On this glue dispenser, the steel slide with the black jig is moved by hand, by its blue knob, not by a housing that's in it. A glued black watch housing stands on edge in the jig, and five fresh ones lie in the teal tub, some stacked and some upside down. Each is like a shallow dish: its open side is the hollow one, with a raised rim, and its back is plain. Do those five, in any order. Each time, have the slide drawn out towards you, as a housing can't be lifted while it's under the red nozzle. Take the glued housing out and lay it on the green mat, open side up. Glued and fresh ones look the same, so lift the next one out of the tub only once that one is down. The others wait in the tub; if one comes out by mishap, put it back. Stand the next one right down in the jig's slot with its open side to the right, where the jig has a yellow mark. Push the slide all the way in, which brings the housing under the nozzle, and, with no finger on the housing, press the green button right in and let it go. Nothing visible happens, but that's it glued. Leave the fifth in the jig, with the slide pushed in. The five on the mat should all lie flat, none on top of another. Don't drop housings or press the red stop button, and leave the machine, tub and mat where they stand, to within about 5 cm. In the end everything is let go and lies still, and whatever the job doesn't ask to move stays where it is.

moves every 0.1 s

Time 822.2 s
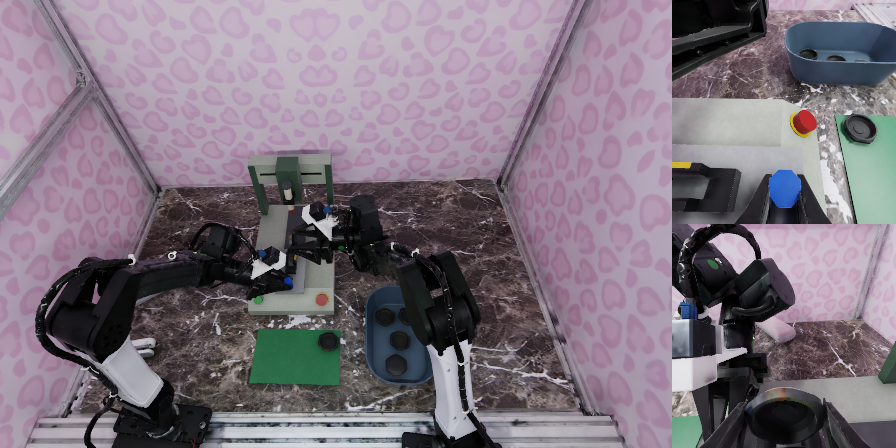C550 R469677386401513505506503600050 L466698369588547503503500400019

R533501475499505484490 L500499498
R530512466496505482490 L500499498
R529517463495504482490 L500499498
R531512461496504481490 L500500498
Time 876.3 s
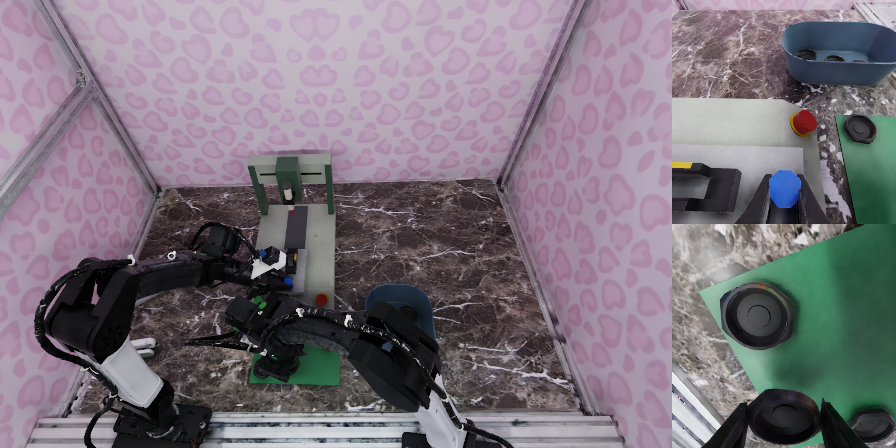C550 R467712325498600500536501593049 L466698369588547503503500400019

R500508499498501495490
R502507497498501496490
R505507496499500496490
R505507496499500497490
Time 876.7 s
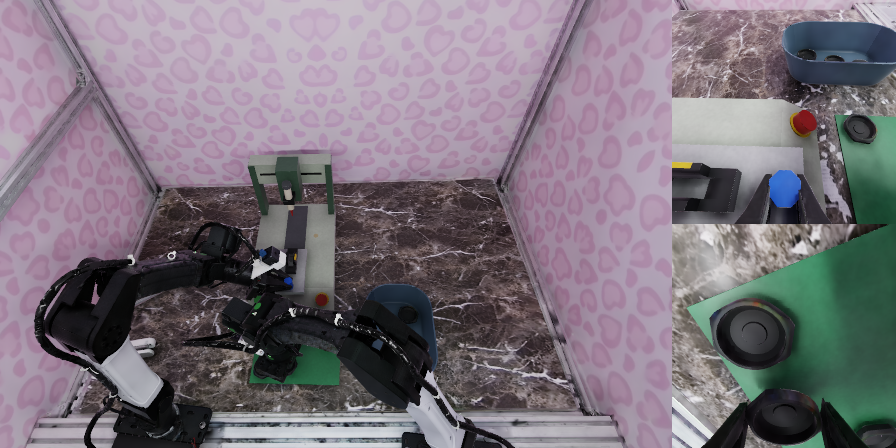C550 R466715325500600500537501593049 L466698369588547503503500400019

R505506496
R507508496499500497490
R508510495498499497490
R510511494498499496490
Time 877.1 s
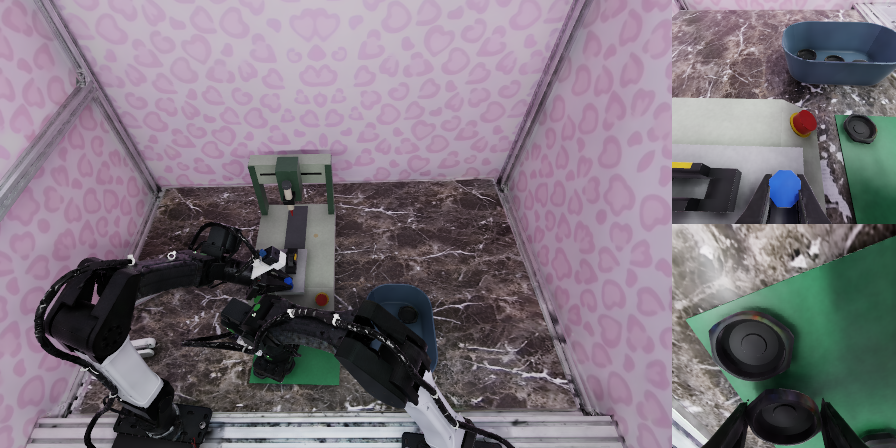C550 R464716326498600501537500593049 L466698369588547503503500400019

R512511493498499495490
R512509493497499495490
R512506493497499495490
R512505493498499495490
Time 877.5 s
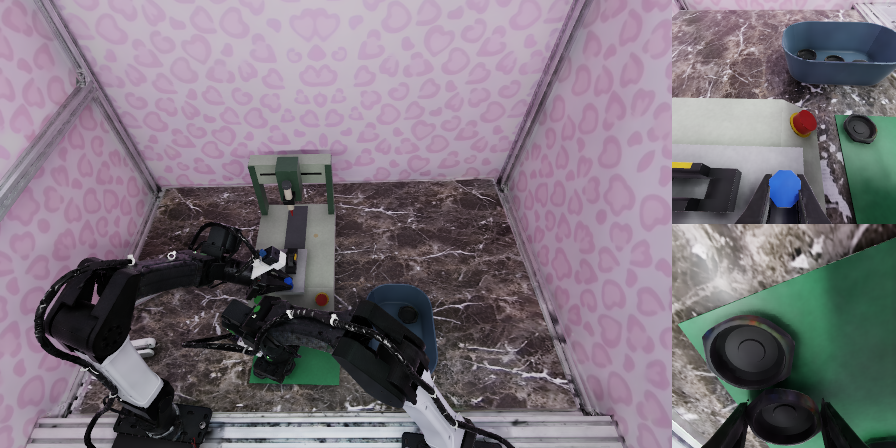C550 R464718326498600501537500593049 L466698369588547503503500400019

R512504493498499496490
R512504493498499496490
R511503494498499496490
R507500496498499497490
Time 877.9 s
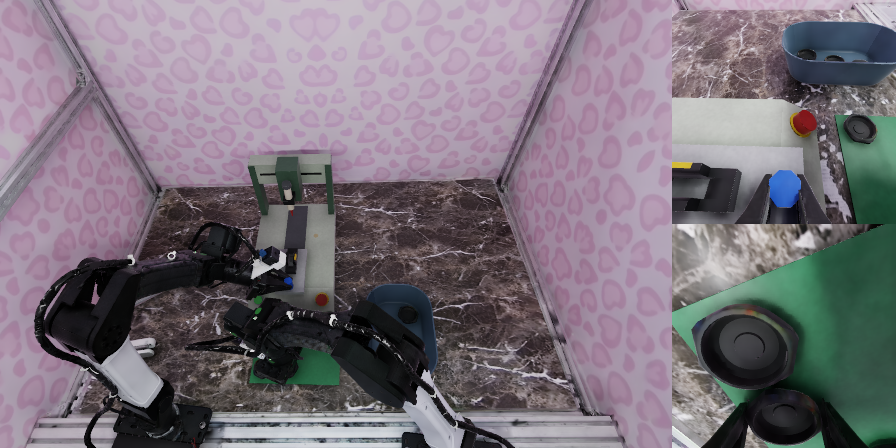C550 R466719325501600499537500593049 L466698369588547503503500400019

R505498497
R503498498
R501498499
hold
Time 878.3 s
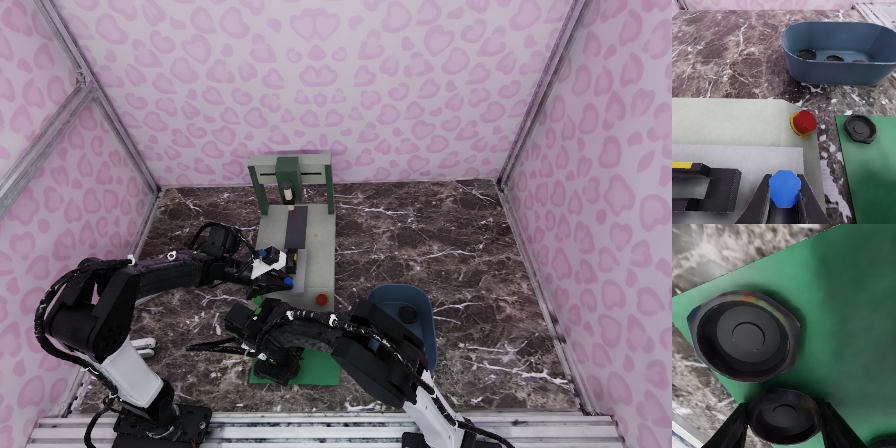C550 R467719324503600498537501593049 L466698369588547503503500400019

hold
R499498501
R498498501
R498498501
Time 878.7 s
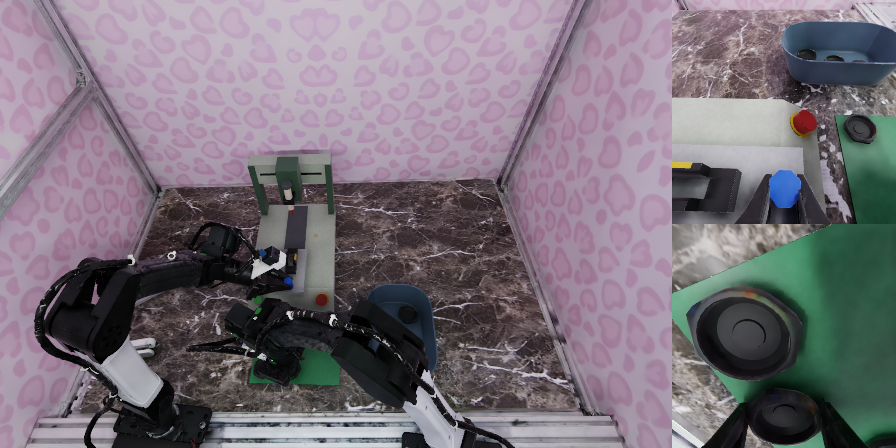C550 R467719324503600498537501593049 L466698369588547503503500400019

R498498501
R498498501
R498498501
R498499501
R498499501
R498499501
R498499501
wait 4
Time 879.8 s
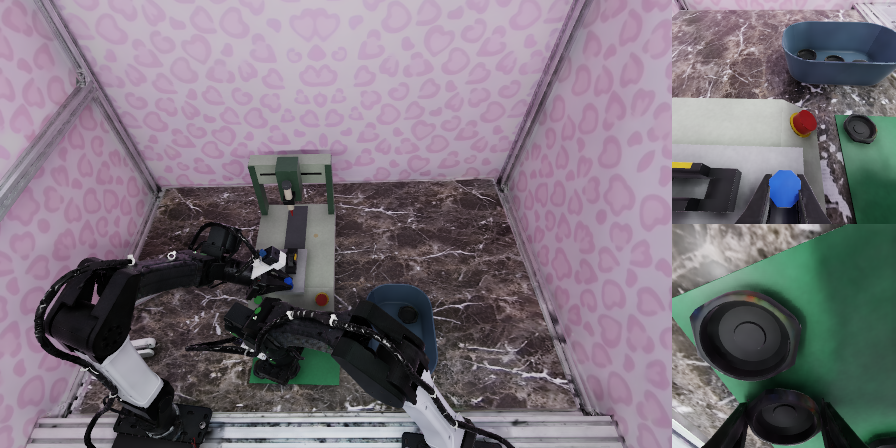C550 R467719325502600498537501593049 L466698369588547503503500400019

R500500500500501500517
R500500500501500500517
R501490500500500500512
R501480499
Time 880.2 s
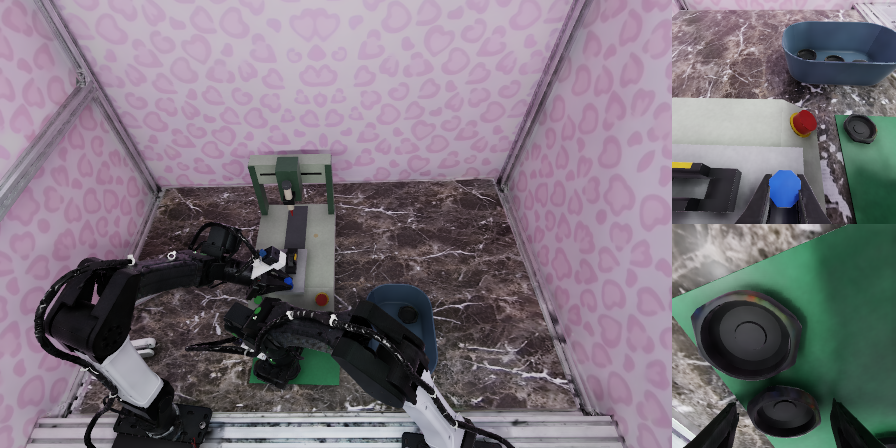C550 R467718325503600498536501593064 L466698369588547503503500400019

R504470498500502501500
R508463497500503501500
R523463497500510500500
R535466498500517500500
